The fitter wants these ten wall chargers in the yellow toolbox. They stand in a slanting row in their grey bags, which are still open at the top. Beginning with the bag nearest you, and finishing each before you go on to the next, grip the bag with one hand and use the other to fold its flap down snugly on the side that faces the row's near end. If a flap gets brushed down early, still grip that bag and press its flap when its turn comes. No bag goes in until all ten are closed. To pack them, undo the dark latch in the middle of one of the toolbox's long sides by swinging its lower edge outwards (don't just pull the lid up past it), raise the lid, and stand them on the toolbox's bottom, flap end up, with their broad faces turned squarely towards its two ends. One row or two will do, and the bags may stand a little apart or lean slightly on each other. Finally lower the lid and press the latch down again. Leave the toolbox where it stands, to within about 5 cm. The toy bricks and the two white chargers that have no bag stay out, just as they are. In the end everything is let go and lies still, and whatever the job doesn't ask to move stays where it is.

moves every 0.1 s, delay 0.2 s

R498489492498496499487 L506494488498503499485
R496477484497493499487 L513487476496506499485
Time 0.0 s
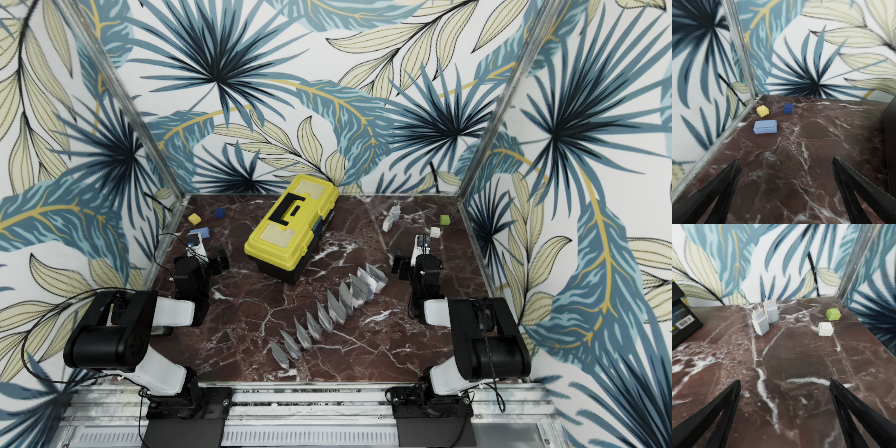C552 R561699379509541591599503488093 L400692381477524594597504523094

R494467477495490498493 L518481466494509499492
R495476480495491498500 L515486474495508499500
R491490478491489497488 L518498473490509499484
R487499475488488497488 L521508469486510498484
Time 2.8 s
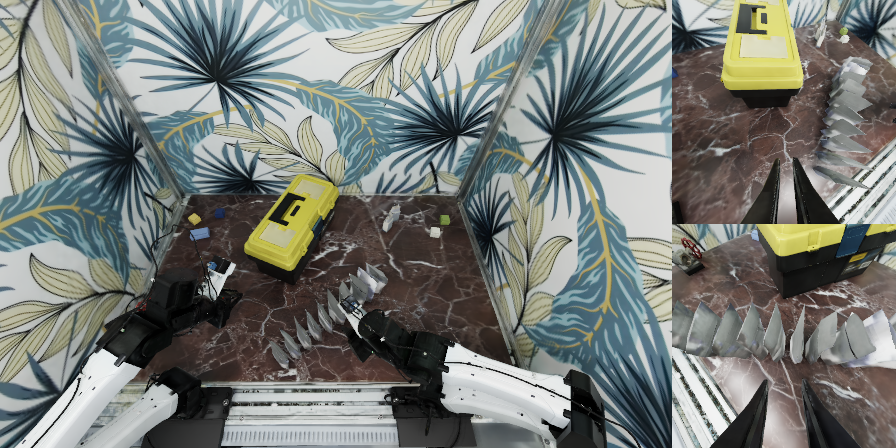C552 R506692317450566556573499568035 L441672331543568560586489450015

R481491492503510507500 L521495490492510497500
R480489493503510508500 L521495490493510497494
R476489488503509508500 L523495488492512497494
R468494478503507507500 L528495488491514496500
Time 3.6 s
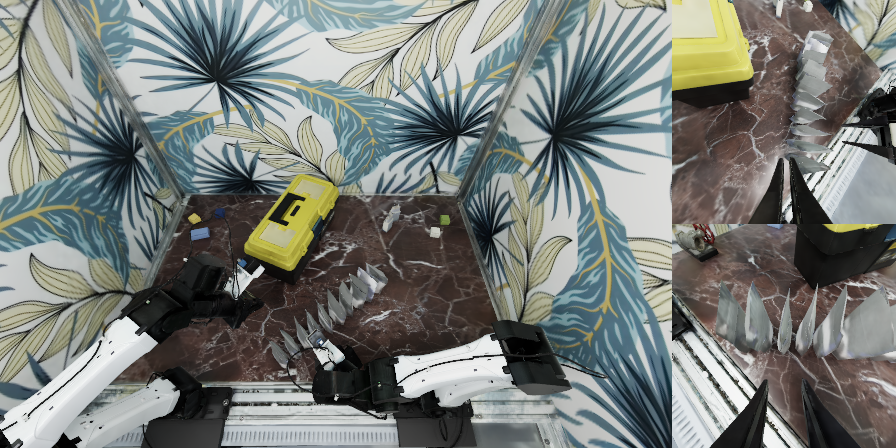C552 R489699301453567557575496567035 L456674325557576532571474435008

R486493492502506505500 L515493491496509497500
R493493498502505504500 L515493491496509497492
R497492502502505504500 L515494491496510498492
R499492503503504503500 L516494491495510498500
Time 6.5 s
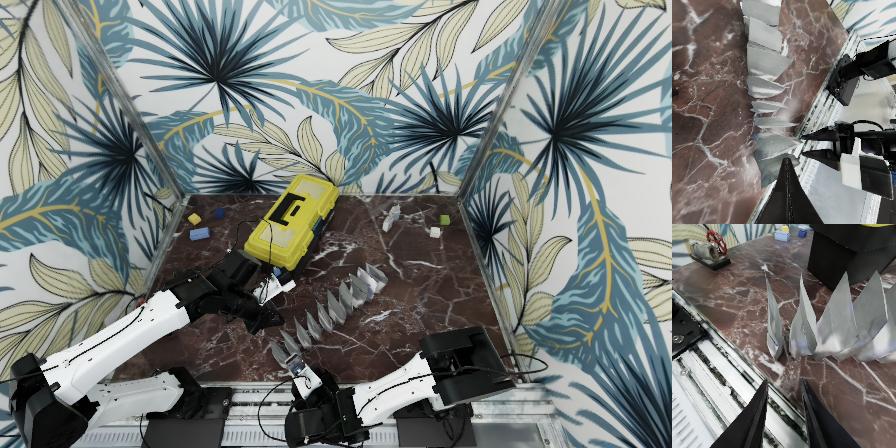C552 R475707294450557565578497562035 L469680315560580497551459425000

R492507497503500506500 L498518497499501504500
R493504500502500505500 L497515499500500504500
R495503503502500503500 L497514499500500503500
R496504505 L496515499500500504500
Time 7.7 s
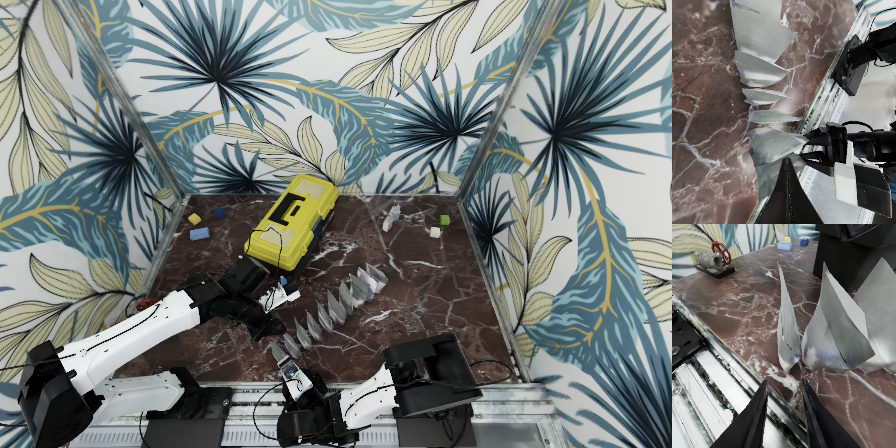C552 R469712295448552567579500561035 L469686313556582492550458425000

R501503501 L497507501
R502504501 L498503501
R502504500 L499502501
R502503500
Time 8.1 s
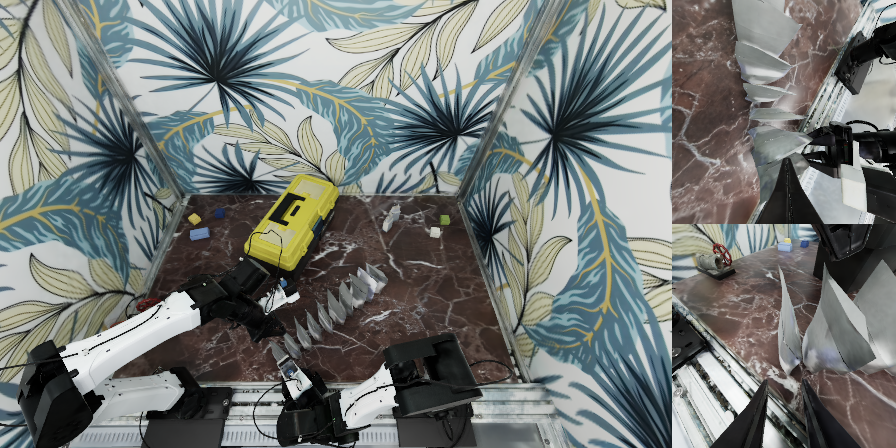C552 R469712295447552567579500562035 L468688313555583492551459425000

hold
hold
hold
hold
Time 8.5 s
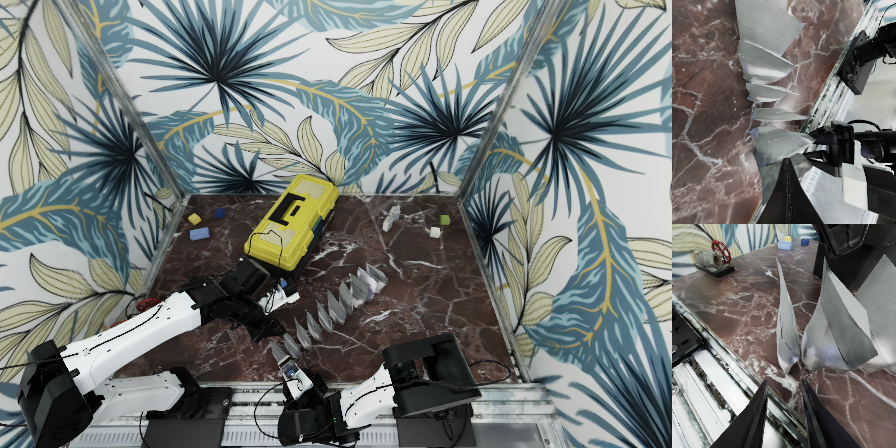C552 R469713295447552567579499562035 L468689313554584492552459425000

hold
R495502506 L499500499
R491504511 L498502499499501501500
R489505513 L498503498
R488503509 L498503499
R487499505 L498503498
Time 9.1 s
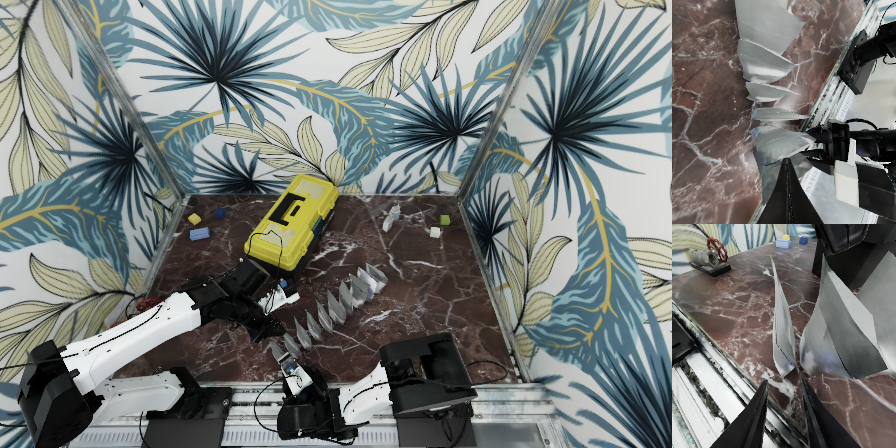C552 R469714298449553568579499561035 L468689313554584492552460425000

R486498504499498503500 L498504498
R486497504499499503500 L498504498
R486497504500499503500 L498503498499500501500
R485496503500499503500 L498502499
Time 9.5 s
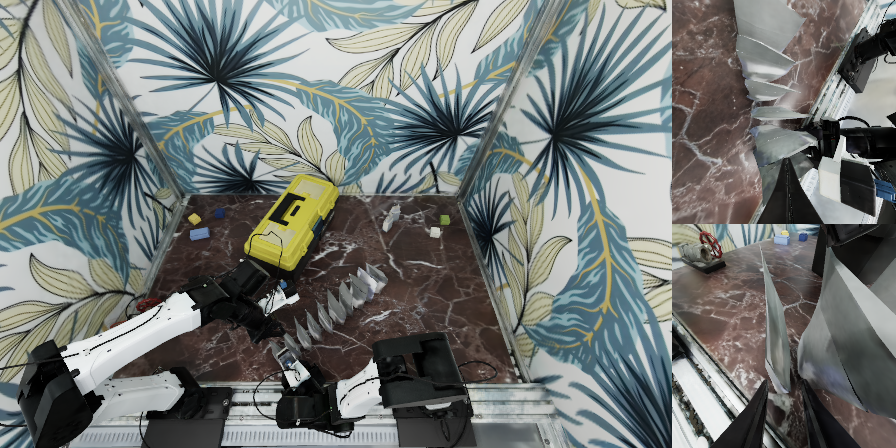C552 R468716301449554567579498561035 L468690312554584492552460424000

R486496503500499503500 L498502499
R488495501 L498502499
R490494500
R491495499
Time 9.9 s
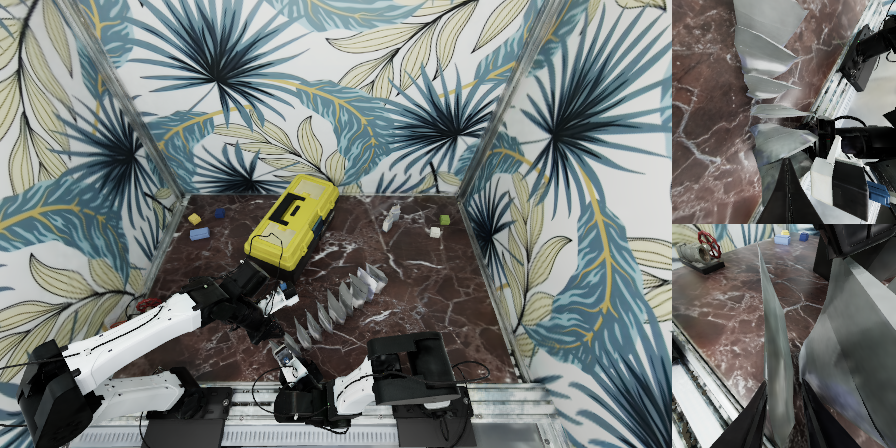C552 R466717303449553567579498561035 L467691312553584491552459425000

R492495499
R492495499
R492495499
R494495499
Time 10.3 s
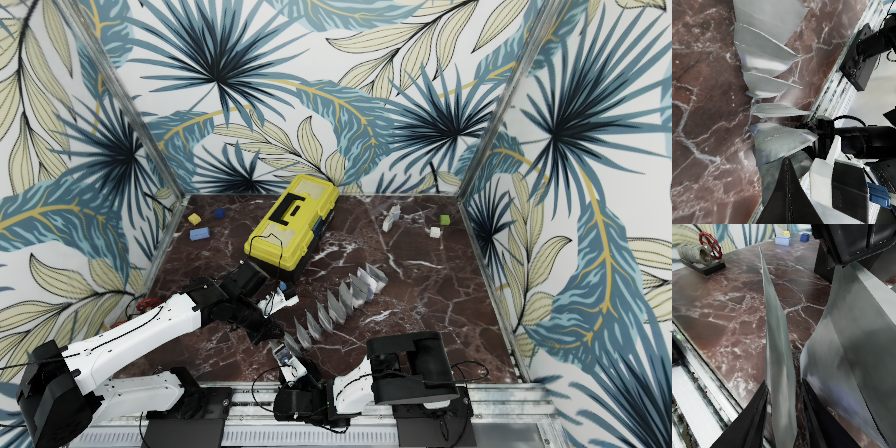C552 R465717303448553567579498562035 L467691312553584491552459425000

R497498499
hold
R499500500500500500473 L499502499499501501500
R500500500500500500473 L498505498498501502500
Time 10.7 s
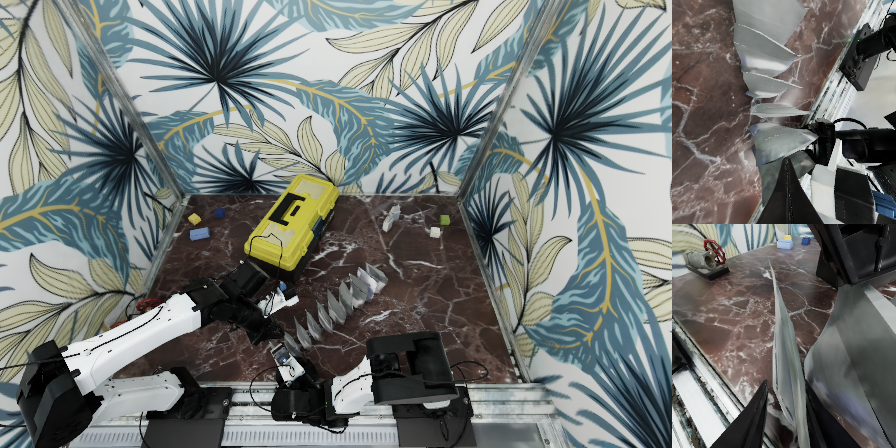C552 R464715303447552567579500562035 L467691312553584491552459424000

R500500500500500500487 L497507497498502502500
R500500500500500500488 L498507497497501502500
R500500500500500500488 L498506497497501502500
L499505498497500502500
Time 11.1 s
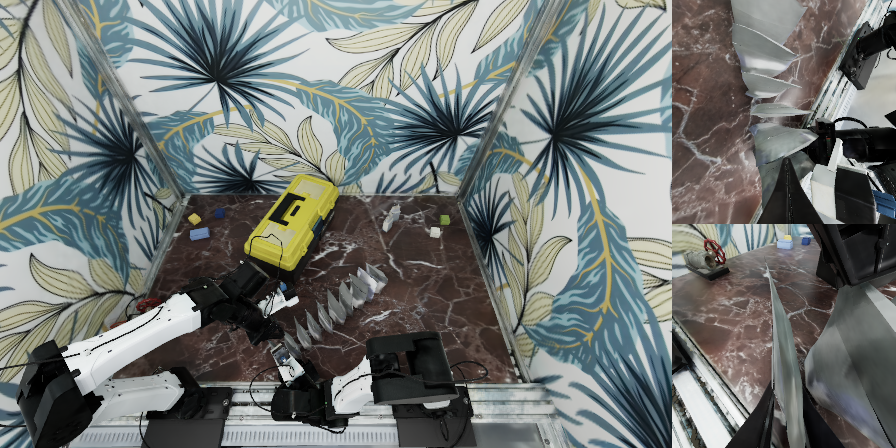C552 R464715303447552567579500562021 L467691311553584491551460424000

L499504498497500502500
L499504498497500502500
L499504498497500502500
L499503498
hold
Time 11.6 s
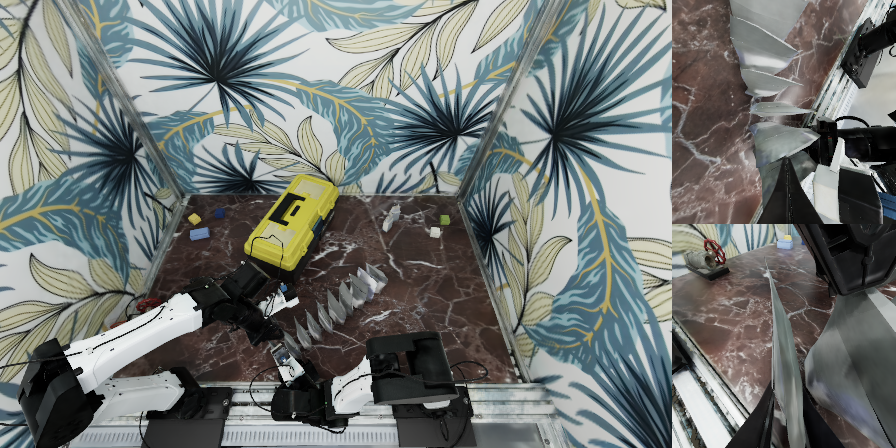C552 R464715303447552567579500562021 L467692311552585490551460424000

hold
hold
hold
hold
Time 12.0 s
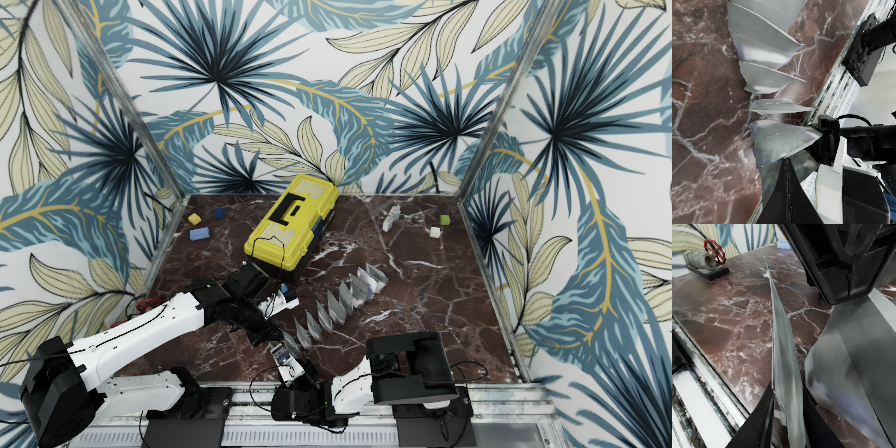C552 R464715303447552567579500562021 L466693311551585489551459424000

L499503499500501500500
L497508496499501501500
L492509492
L487510488
L484507486502499498500
L483502486504498496500
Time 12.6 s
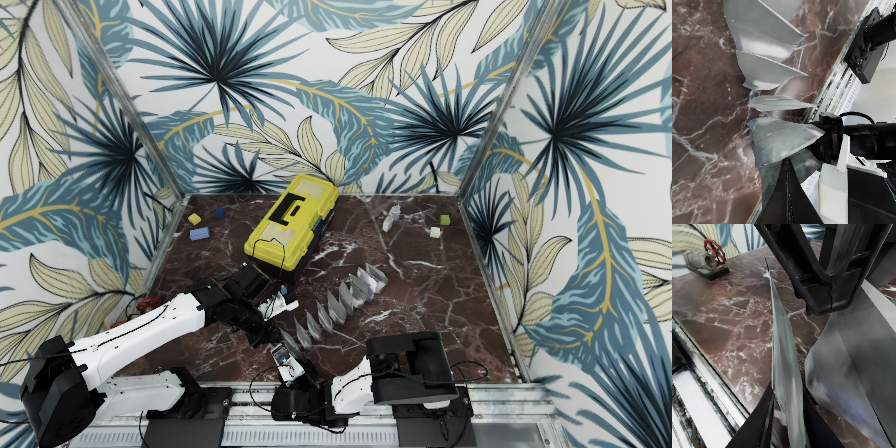C552 R464715303447552567579500562021 L464695309549586487551459425000

L485506487502499497500
L489509491500501499500
L493511493
L496511495497502502500
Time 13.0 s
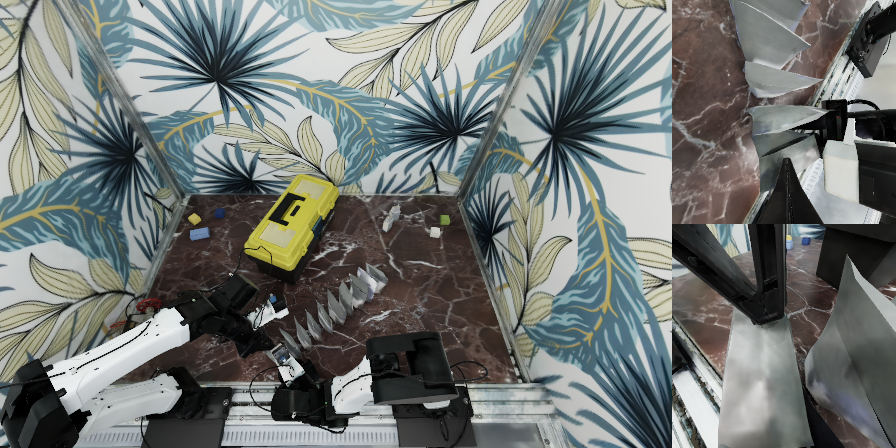C552 R464715303447552567579500562021 L459696306551585490552460424000

L499511496496503503500
L500511498496503504500
L500507499497503502500
L501503500
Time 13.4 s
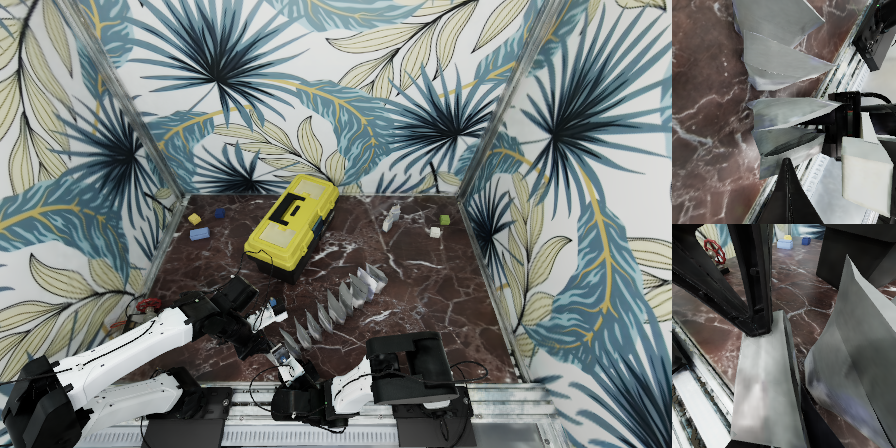C552 R464715303447552567579500562021 L459700305549586487552459425000

L502501501500502500500
L504500502
L506500504499502501500
L506497505
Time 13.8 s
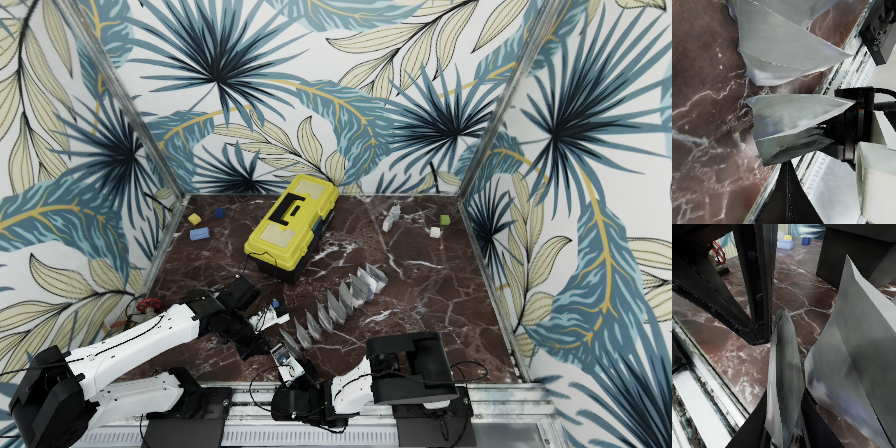C552 R464715303447552567579500562021 L458702304546587483552458425000

L505496505
L504496503
L504496504502501498500
L504496504502501498500
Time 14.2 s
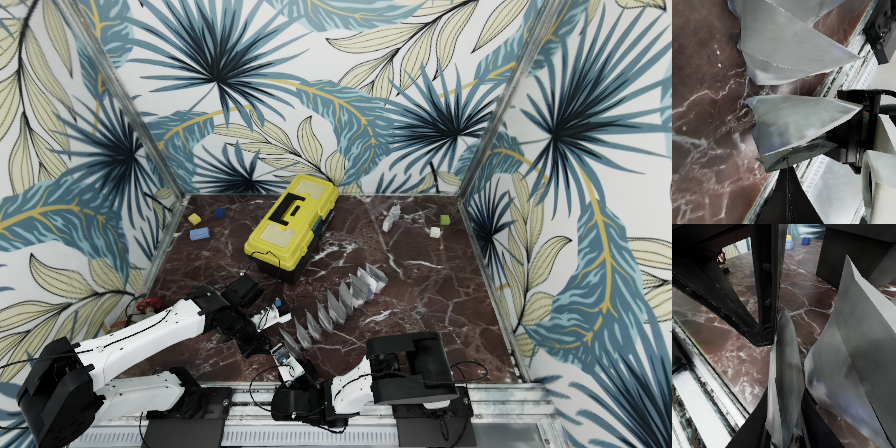C552 R464715303447552567579500562021 L459702305544588481552458426000

L504496504502501498500
L504496503502500498500
L504497503
L503498502
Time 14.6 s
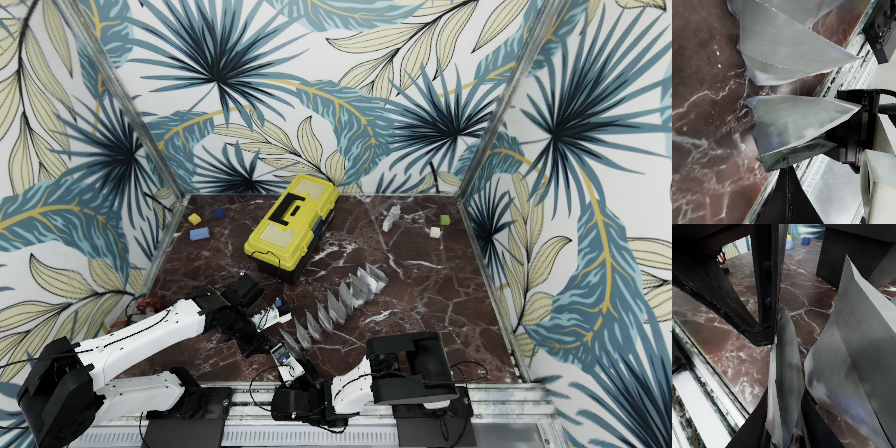C552 R464715303447552567579500562021 L459702305544588481552458426000

L503498502
L503498502
L503498502
L502498502
L502498502
L502499502
L502499502
L502499502
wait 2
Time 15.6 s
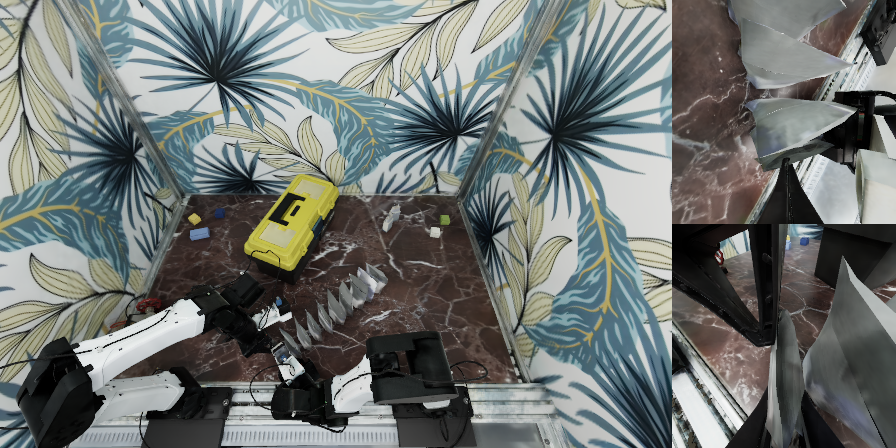C552 R464715304448552568579500561021 L459702306545587482551458425000

hold
R499500498500499500514 L498496498502499498500
R499500498500499500513 L496492496504498496500
R499500499500500500510 L495480495508494491500
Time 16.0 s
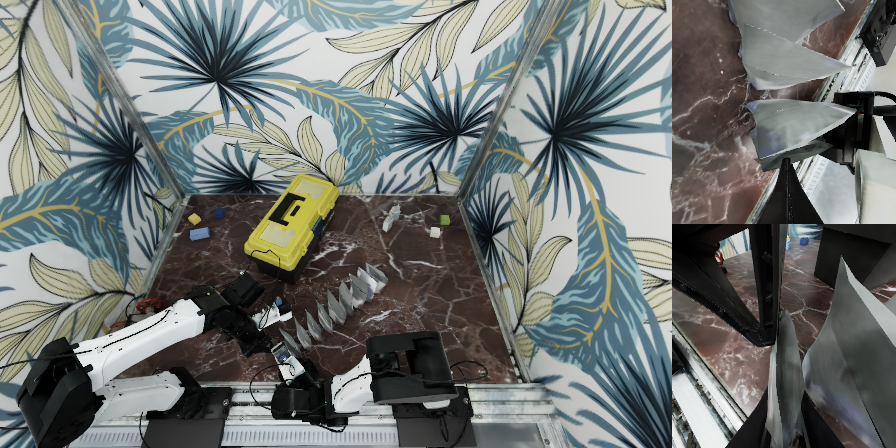C552 R464715304448552568579500561022 L460701306546587483551459425000

R500500499 L490476491507491490500
R506498496 L493476492504491492500
R513496492 L498479497500492495500
R520493486 L508489506496494500500
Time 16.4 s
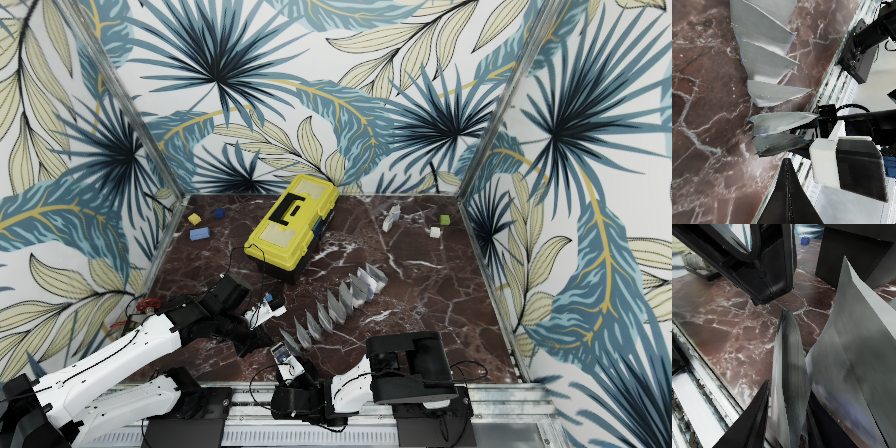C552 R464715303447552567579500562032 L461690307560580499548463421000

R527489483 L518492516495496502500
R523488490 L515499514496497503500
R523489493501504500500 L517504518495498505500
R525491495501505499500 L518507520494500508500
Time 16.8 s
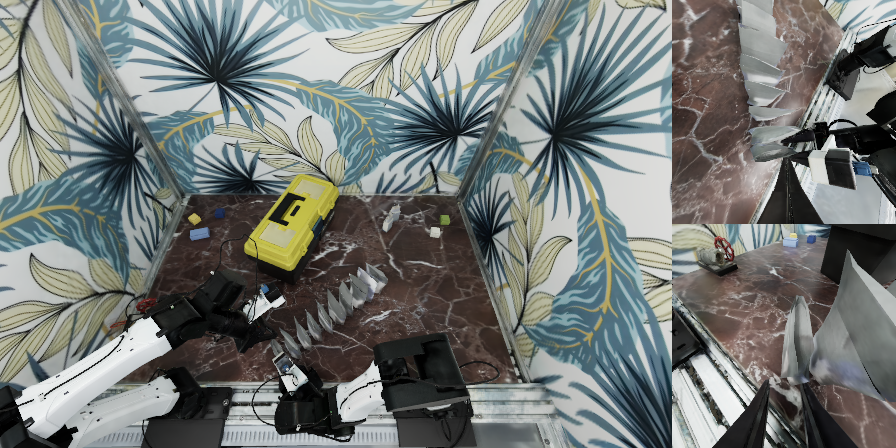C552 R466714296445553565576501565032 L466683310565576502549461422000

R522493497501504498500 L514505517496500507500
R527494508502504499500 L512508515496500507500
R531496518502505499500 L505513509496500508500
R530497519502505499500 L504510509497500507500
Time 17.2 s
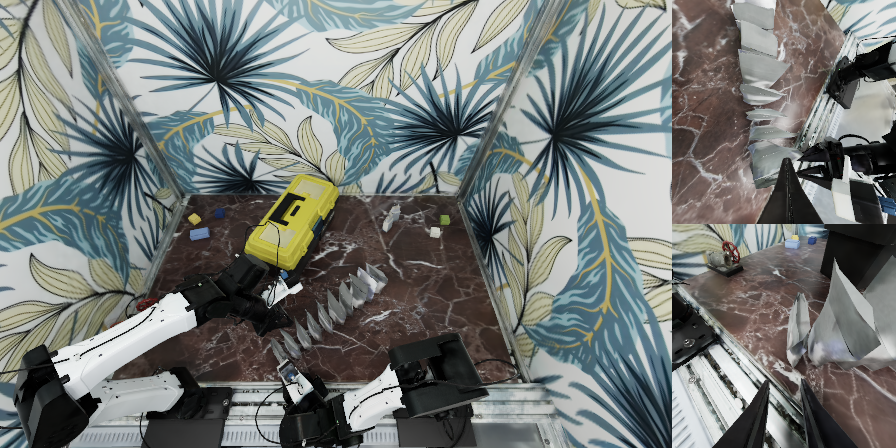C552 R470711292444553564576502565032 L473682316563578499549459423000

R522496520502504500500 L501514507496500508500
R517498521502504500500 L498516503496500508500
R516501521502503500500 L497516502496500508500
R511499514 L495515500497500507500
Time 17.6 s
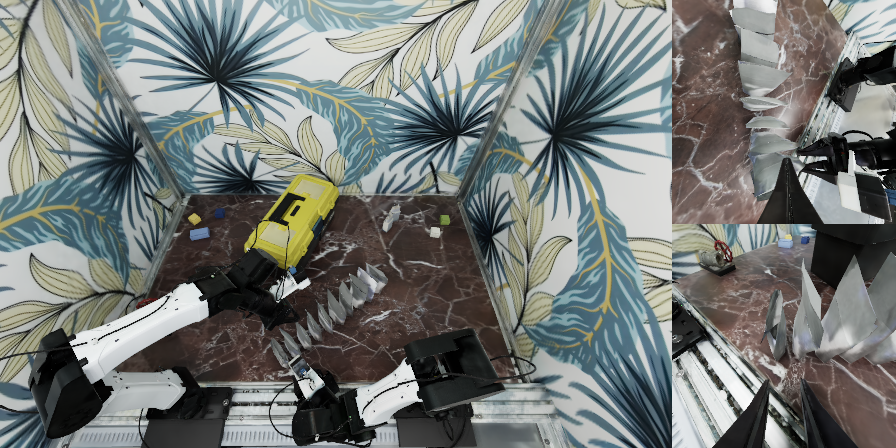C552 R476711295446553565577501564032 L477683319562579497549458424000

R504498510 L493514499497500507500
R499498508 L492514498498500507500
R497500508 L491516497497500507500
R497503508 L490517496497501507500
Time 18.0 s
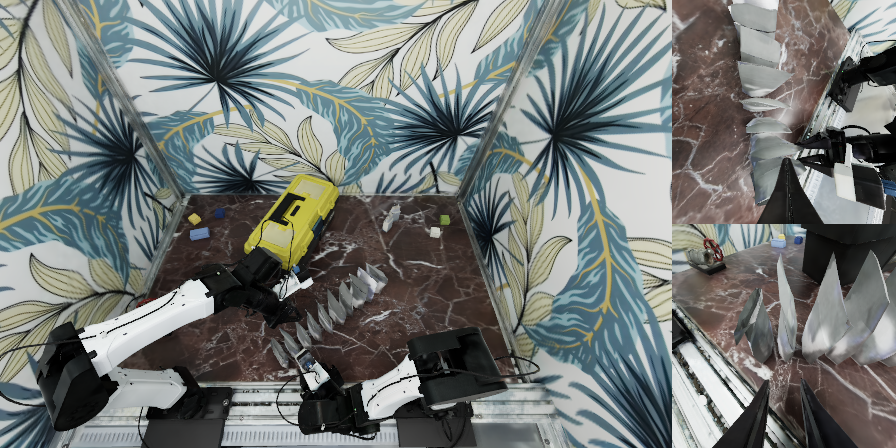C552 R479712299447553566578500563032 L478684320560580495550458424000

R496505508 L490518496497501508500
R497503507 L489518496497501508500
R498500506 L489518496497501507500
R498498504 L489517496497500507500
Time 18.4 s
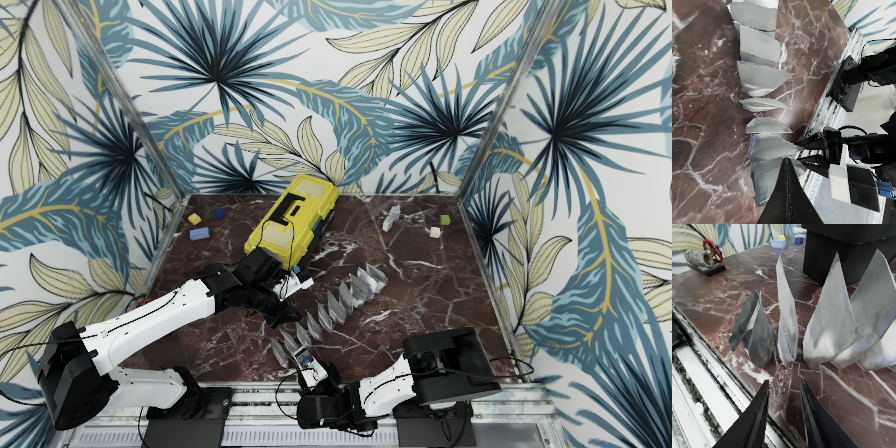C552 R478713300447553566578500563032 L478684320560580495549458424000

R499498504 L489517496497500507500
R500499504 L489517496497500507500
R500499504 L489517496497500507500
R500499504 L489516495497500507500
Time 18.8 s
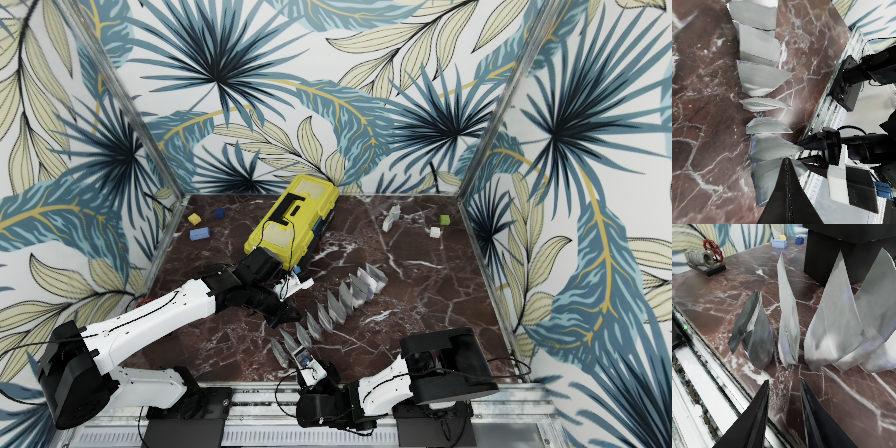C552 R477713300446553566578500563032 L478684320560580495549458424000

R500499502 L491513495497500506500
L494507496498500504500
L497503498
L498501499
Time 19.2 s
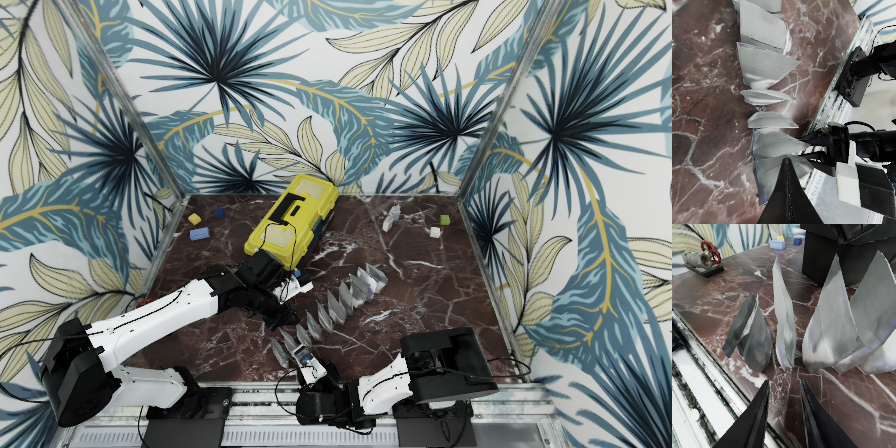C552 R477713301447552567578500562032 L476688319556583493551460424000

hold
hold
hold
hold
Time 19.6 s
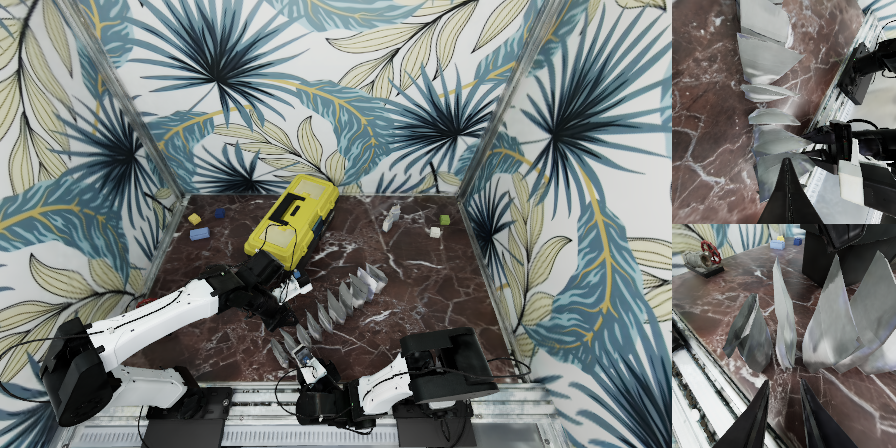C552 R477713301447552567578500562032 L476688319555583493551460424000

R495502506 L499502500
R491504511 L498503500499500500500
R488505513 L498504500
R488505510 L498502500
R488502507 L498502500499500500500
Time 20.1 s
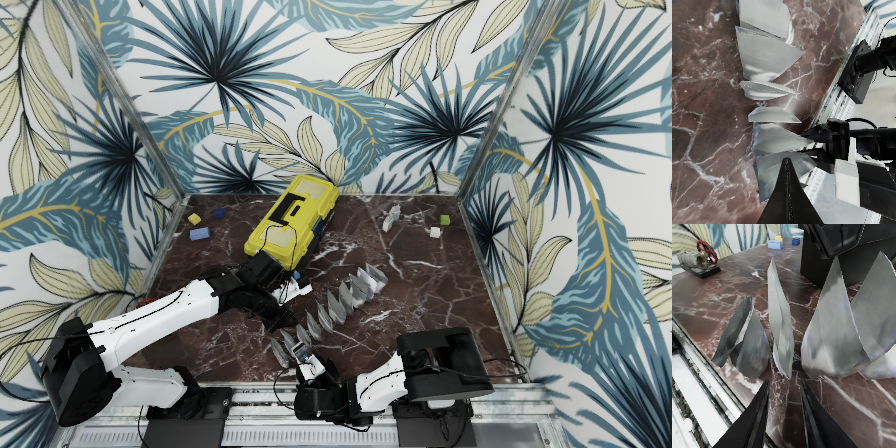C552 R476713304448553568579500561032 L475689318554584492551460424000

R489502505 L499502500
R490502505
R491502505 L499501500
R492502505 L499502500499501500500
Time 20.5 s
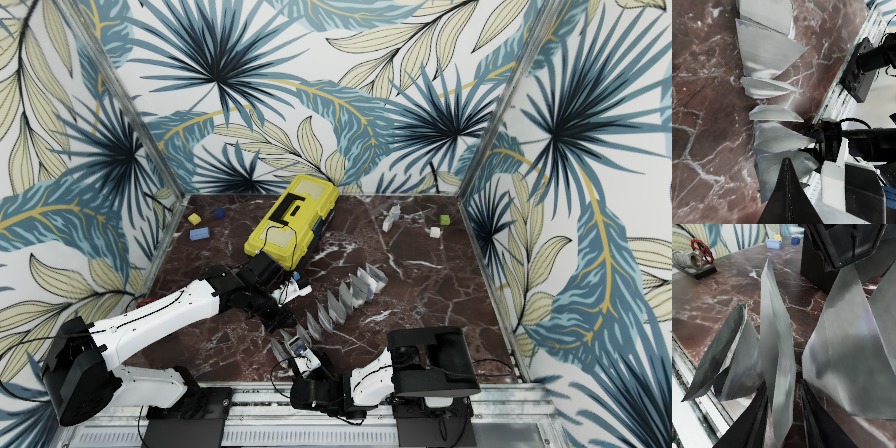C552 R473715307448553568579499561032 L475690318553584492552460424000

R493502504 L499501499
R495502502
R497501500
R498501499
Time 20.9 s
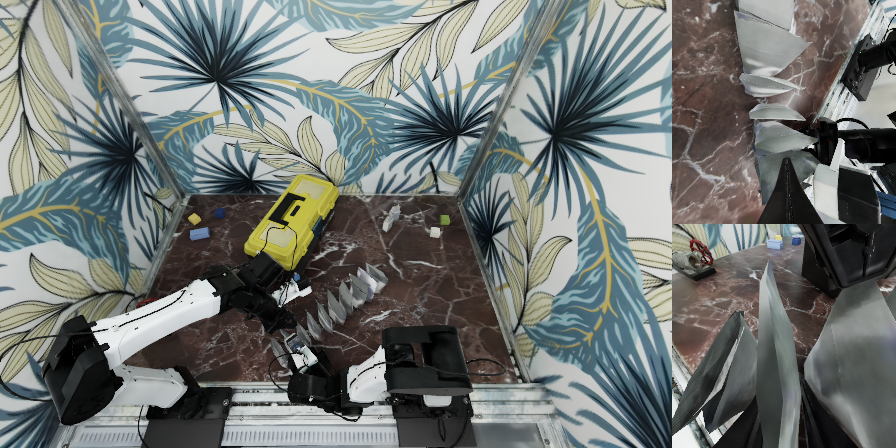C552 R471715309448553567579500561032 L474691318553585491551460424000

R498501499
hold
hold
hold
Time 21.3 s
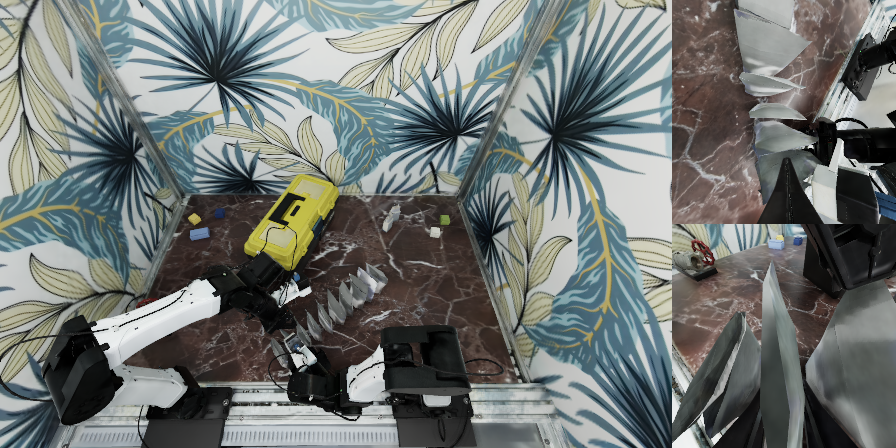C552 R471715309447552567578500562032 L474691318552585491551460424000

hold
hold
R500500501500500499475 L500502499
R500500501500500499475 L498504499499500501500
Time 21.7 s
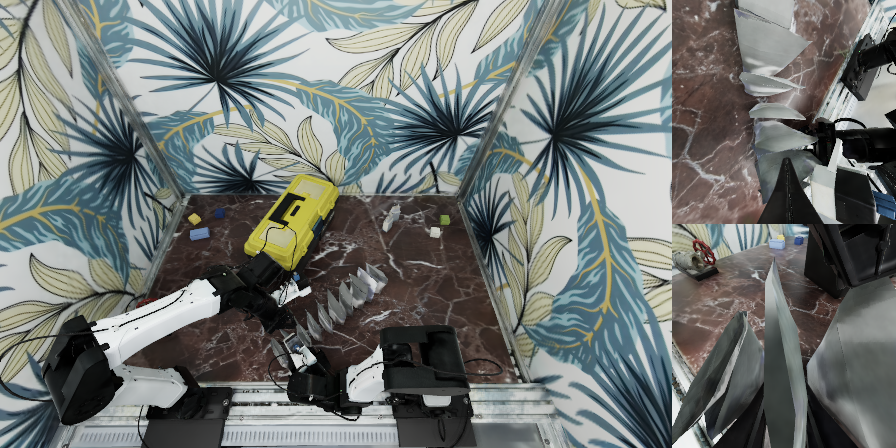C552 R471715309447552567578500562032 L474691318553584490551459424000

R500500500500500500487 L497506498
R501500500500500499488 L498505499
R501500500501501499488 L499505499
L500503500
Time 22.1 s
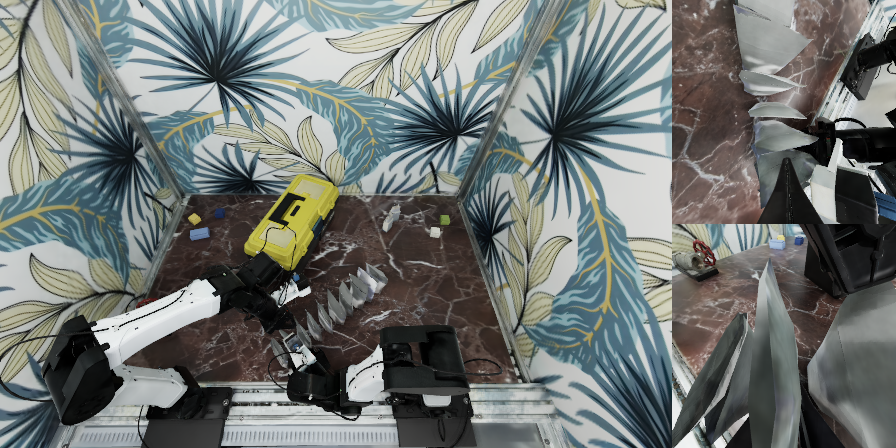C552 R470715309447552566578501562021 L474692317552585490551459425000

L500503500
R502500501 L500503500
R502500501 L500503500
R502500502 L500502500
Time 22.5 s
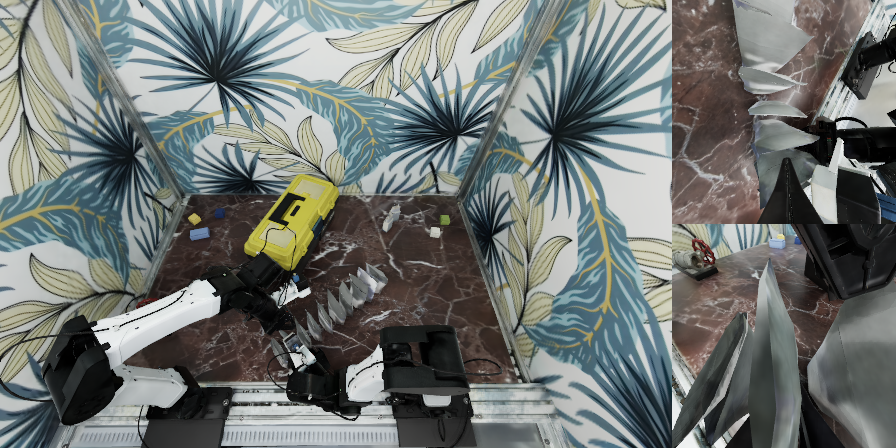C552 R470715309447553566578500562021 L473692317552585490551459425000

R502500501
hold
hold
hold
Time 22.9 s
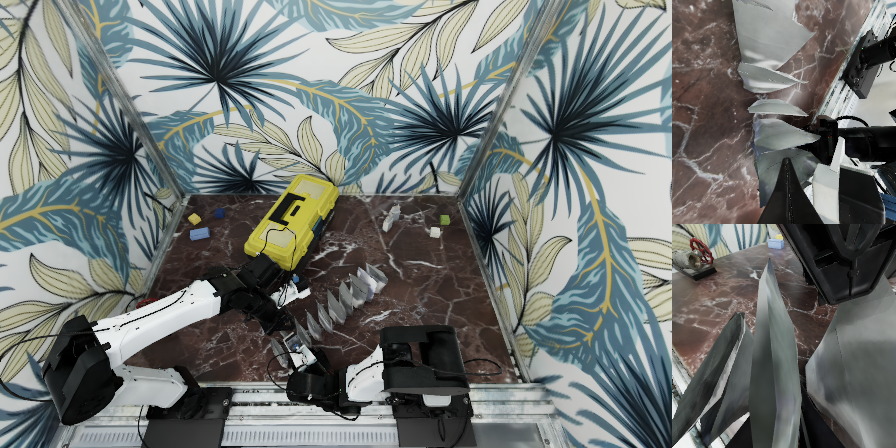C552 R471715310448553567579499562021 L473692317552585489552459425000

hold
hold
L499505497499501501500
L498510494498502502500
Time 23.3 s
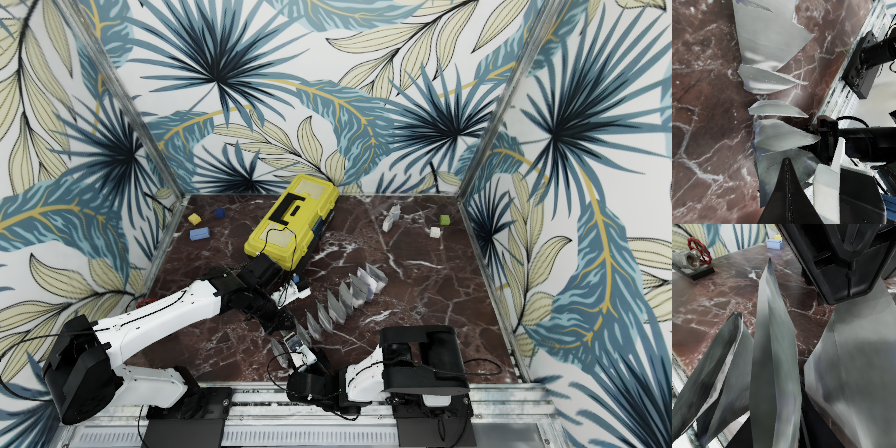C552 R471715310449552568579499561021 L473693317552585489551459425000

L493510490499502502500
L489508488
L486502487
L484498486502500498500
L486500488502500499500
